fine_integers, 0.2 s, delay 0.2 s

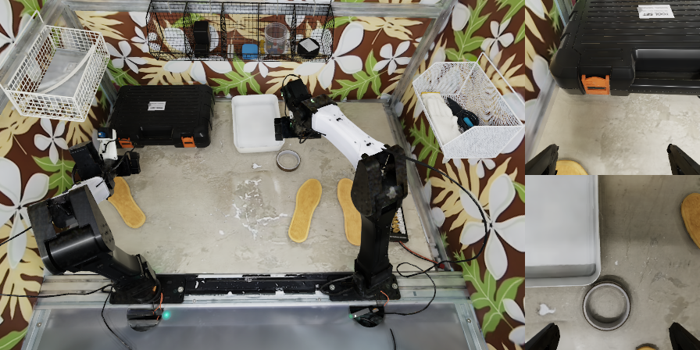R 454 -125 143, 45 1 -89, 5 -100 1, 88. L 391 431 103, 83 3 -56, 4 -100 0, 90. Camera -147 8 871, 52 -3 -85, -2 -100 2
45434,-12529,14252,30548,853,7245,8827,39144,43070,10267,-27616,-618,-14633,8980

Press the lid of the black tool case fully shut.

45548,-12350,14111,30606,987,7232,8980,39158,43058,10268,-27615,-619,-14629,8980
